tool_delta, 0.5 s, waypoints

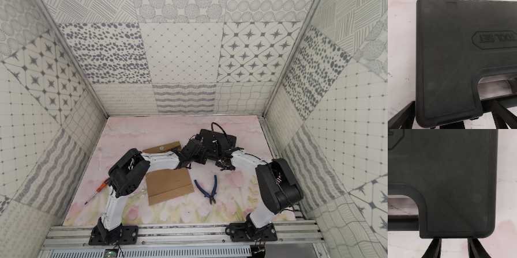R 176 826 435, 12 93 36, 96 -1 -29, 34. L 31 817 500, 38 70 61, 89 -11 -43, 93. Camera 874, 0 77 64, 100 0 0

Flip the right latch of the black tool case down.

R491497494502551505493 L499500500500500500501
